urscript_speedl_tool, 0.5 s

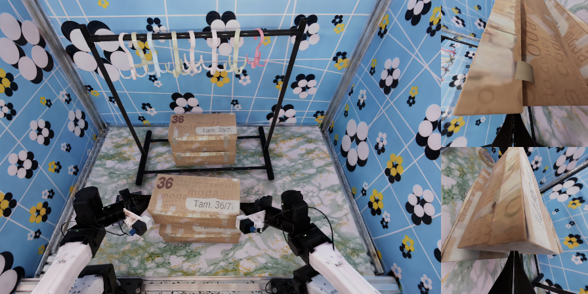R 65 707 335, -80 34 49, 5 -78 62, 0. L -230 694 357, 81 24 54, -4 93 -36, 0. Camera 879, -1 77 64, 100 1 0

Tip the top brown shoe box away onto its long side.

speedl(in_tool([-0.032, 0.058, 0.026, 0.28, 0.11, 0.49]), a=5) # right
rq_move(255) # right
speedl(in_tool([-0.040, -0.044, 0.022, -0.30, -0.01, -0.50]), a=5) # left
rq_move(255) # left
